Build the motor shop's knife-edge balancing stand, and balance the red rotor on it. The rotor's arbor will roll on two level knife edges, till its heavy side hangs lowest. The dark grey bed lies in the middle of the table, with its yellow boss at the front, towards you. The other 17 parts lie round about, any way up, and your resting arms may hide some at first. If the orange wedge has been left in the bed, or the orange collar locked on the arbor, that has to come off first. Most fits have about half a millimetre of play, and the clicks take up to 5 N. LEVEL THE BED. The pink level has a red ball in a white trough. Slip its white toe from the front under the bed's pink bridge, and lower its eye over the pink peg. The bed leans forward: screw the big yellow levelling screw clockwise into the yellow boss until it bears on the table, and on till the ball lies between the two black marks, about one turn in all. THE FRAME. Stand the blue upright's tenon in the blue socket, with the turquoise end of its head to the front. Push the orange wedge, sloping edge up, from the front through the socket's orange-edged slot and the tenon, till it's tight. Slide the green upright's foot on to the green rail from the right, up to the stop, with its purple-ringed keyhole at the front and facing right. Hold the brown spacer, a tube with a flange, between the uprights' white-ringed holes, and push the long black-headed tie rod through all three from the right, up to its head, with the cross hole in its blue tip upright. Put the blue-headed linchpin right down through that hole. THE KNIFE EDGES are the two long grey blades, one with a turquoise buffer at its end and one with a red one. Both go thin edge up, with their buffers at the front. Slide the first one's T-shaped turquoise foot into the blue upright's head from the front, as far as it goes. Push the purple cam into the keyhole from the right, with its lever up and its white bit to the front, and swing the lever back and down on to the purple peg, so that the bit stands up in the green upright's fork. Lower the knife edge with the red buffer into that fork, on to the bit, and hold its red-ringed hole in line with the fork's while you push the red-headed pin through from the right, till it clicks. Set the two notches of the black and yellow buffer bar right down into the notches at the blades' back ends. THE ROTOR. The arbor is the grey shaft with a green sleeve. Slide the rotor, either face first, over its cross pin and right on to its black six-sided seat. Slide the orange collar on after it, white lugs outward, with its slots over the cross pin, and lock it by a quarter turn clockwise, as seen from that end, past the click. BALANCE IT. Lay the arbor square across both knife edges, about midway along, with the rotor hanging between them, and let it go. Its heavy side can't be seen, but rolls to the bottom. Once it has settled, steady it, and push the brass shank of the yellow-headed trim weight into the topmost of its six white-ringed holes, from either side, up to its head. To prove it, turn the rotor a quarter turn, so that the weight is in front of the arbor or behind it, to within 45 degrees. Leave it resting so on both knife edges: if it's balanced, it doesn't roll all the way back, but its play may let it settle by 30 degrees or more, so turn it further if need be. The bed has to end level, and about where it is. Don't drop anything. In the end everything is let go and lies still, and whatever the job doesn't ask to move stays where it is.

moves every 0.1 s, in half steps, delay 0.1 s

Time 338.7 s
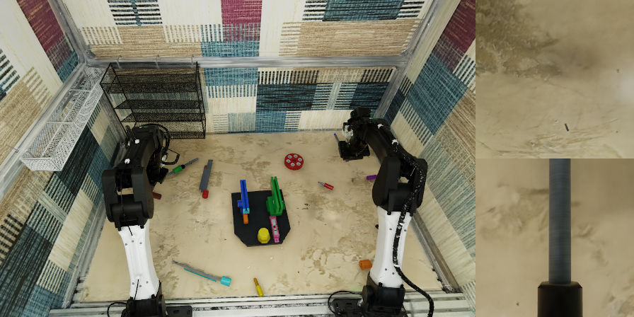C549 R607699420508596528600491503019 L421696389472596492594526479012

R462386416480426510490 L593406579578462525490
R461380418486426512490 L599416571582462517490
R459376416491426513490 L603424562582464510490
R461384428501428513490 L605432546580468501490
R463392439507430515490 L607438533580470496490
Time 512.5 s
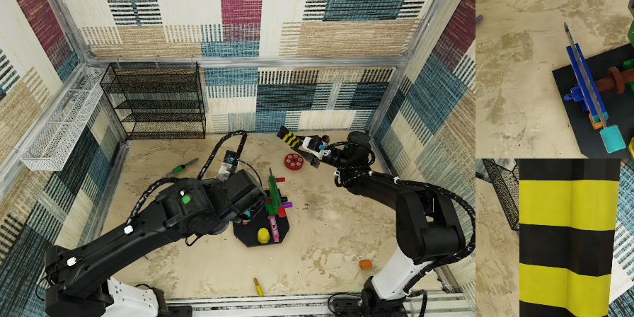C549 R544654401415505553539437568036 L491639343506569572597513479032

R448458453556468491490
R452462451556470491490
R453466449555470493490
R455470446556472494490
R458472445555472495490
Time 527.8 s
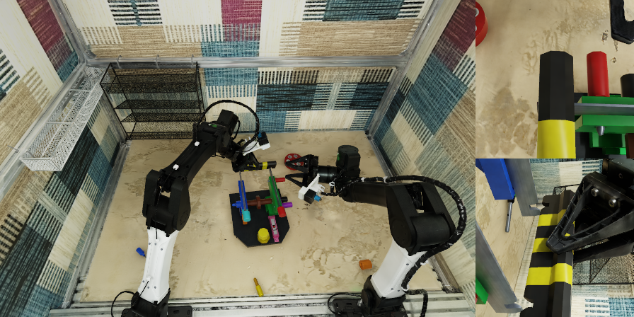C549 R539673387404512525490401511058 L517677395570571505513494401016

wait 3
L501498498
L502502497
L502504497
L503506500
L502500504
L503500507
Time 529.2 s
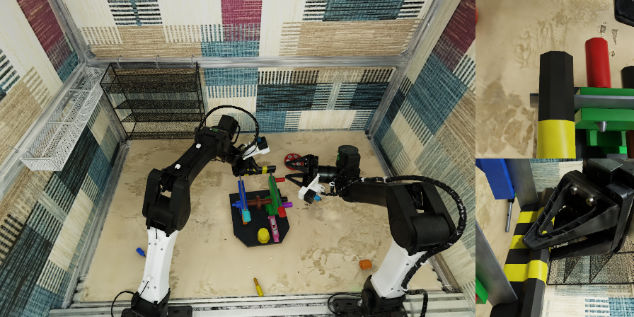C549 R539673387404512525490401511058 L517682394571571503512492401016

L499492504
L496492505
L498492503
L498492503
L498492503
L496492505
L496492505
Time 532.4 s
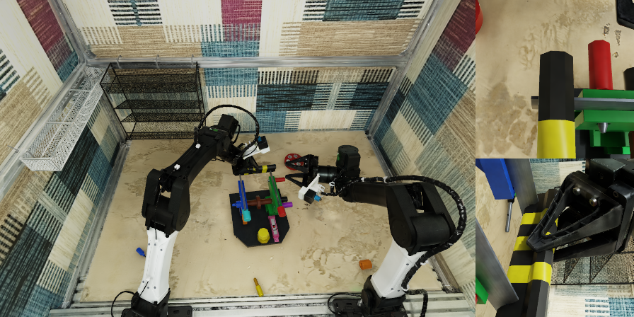C549 R539673387404512525490401511059 L517681395570571505513494401016

L502508501
L502510501
L502510501
L499510502
L499510502
L500510503
L502510501
L502510501
L499510502
L500510500
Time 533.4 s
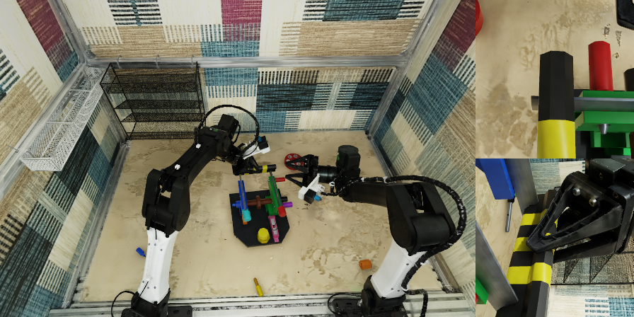C549 R539673387404512525490401511059 L517681395570571505513494401017

L498508499
L498506499
L498504499
hold
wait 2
L500502500499500502522
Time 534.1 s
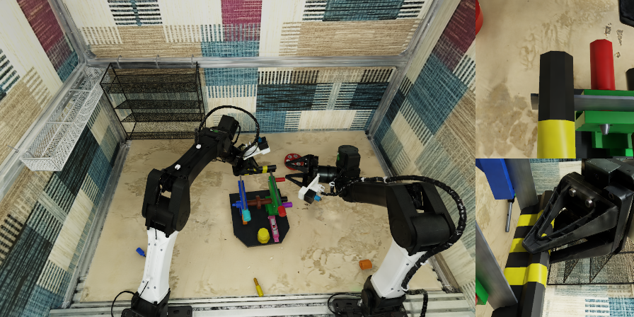C549 R539673387404512525490401511059 L517682395571571505513494401017

L500500503499500502522
L500500500499500502513
L500502497
hold
L498502496
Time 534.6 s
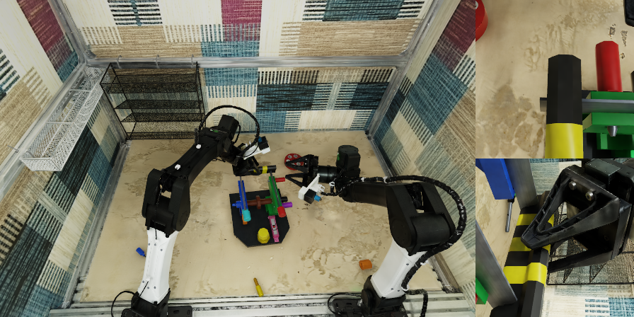C549 R539673387404512525490401511059 L517681396571571506513496401038

L498502496
L499502494
L498502496
L498502496
hold
L500504497
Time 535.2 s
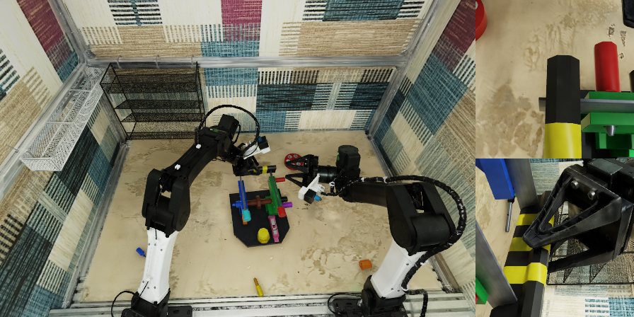C549 R539673387404512525490401511059 L517681396570571506513496401038

L501504498
L500504500
L502504501
L500506500
L500506500
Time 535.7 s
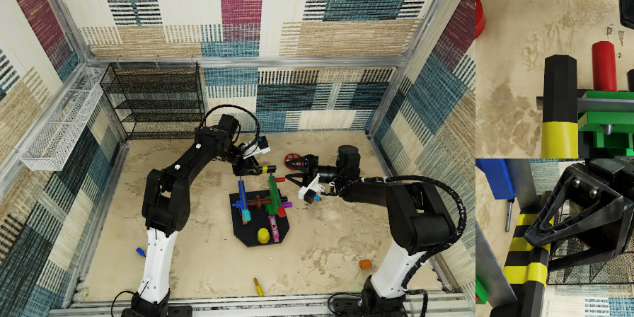C549 R539673387404512525490401511059 L517681395570571506513495401038

L496502499500500500513
L492498497498500499513
L481488496497500500508
L469478495
L464456491496500502500
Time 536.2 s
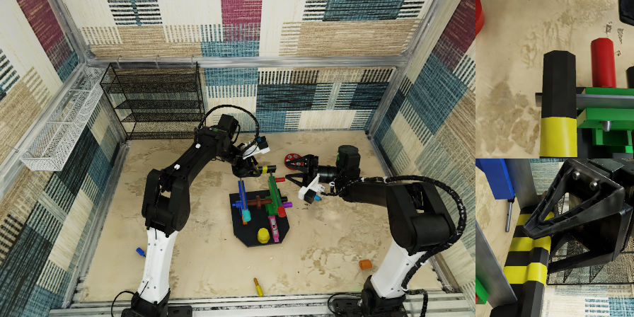C549 R539673387404512525490401511059 L516681395570572505513494401051

L465438490494500501500
L474414488494500501500
L479410488492496501500
L465440490484486506500
L447480491473474510500
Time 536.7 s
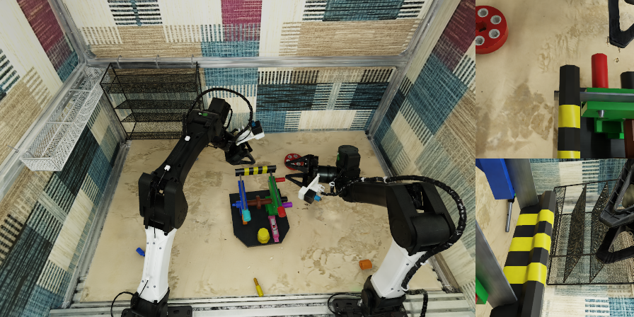C549 R539673387404512525490401511059 L511663397570571509515499401051

L420526492461460516500
L404546497456450520500
L394550493456444520500
L392536486460442521500
L395518478467442518500
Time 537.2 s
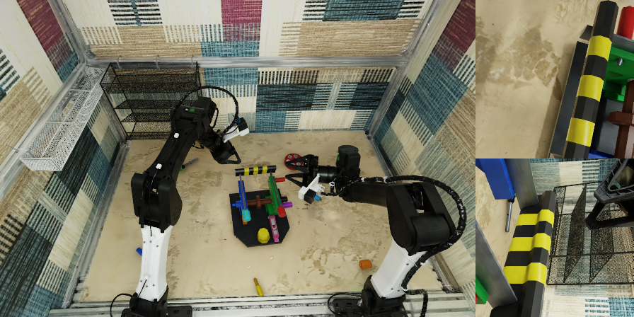C549 R539673387404512526490401511059 L496669398560579509539481410051

L397506475473444517500
L399508469473444517500
L399514469473444517500
L399522462471442516500
L398526456470442518500
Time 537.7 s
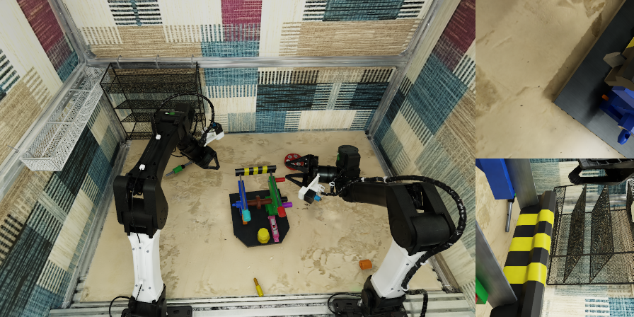C549 R539673387404512526490401511059 L476674394548587511568471433051

L402524451473442517500
L403520450474442518500
L406522442474442518500
L407522441476442520500
L411524436476440520500
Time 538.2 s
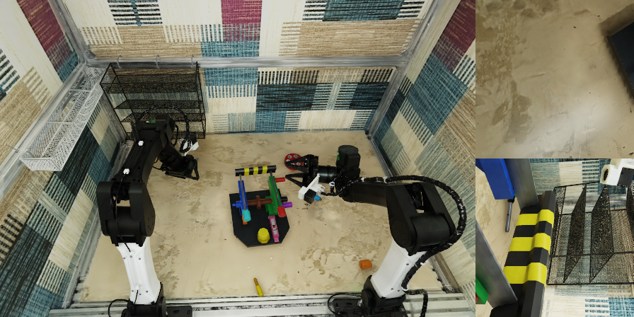C549 R539673387404512526490401511059 L457680385535594508589470466051

L412526434476440520500
L414526428476440520500
L416526425476440520500
L420528415475440521500
L426528412475440521500
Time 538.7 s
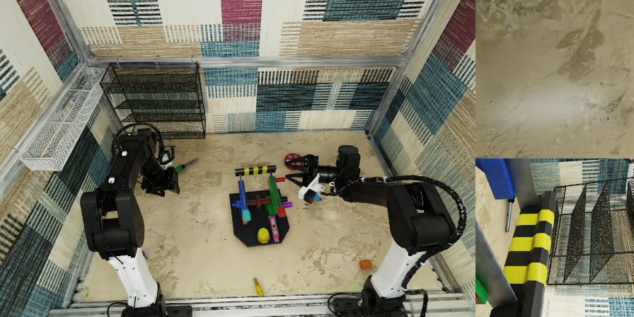C549 R539673387404512526490401511059 L441685372523597502597477504051

L429530407475442521500
L431530404474440523500
L436530400474442523500
L440530395474442523500
L450528395475446521500
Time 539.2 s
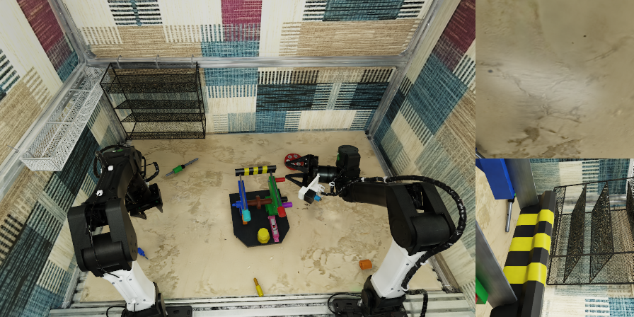C549 R539673387404512526490401511059 L428691356512599493591491540051

L456526397476450520500
L467524405477458518500
L475522415479464515500
L481516430483472513500
L488514442486478509500
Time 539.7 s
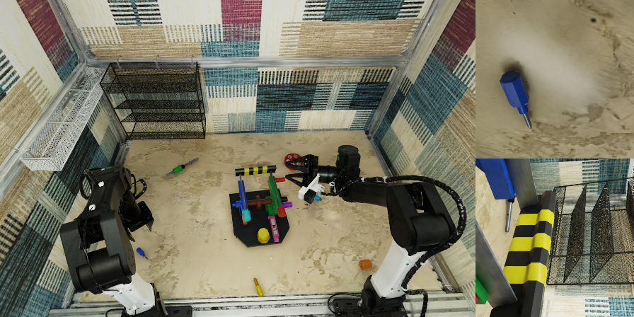C549 R539673387404512526490401511059 L422695341507599485578504562051

L493508455489486509500
L495508462490490507500
L498506469491492506500
L499506470490494503500
L498504472490494503500
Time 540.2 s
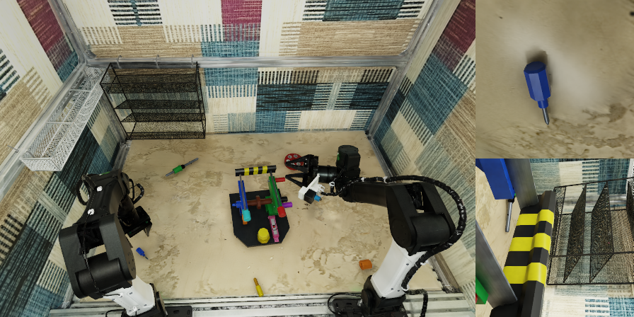C549 R539673387404512526490401511059 L421696338505598483574507567051

L498504472490494503500
L499502474493496503500
L501500481494498501500
L502498487
L503500492
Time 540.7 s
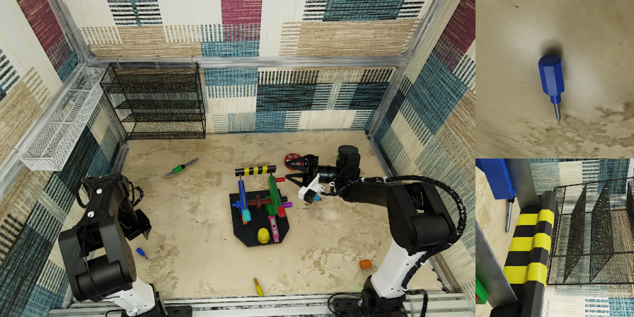C549 R539673387404512526490401511059 L420697335504598481572510568051

L502500494
hold
hold
hold
hold
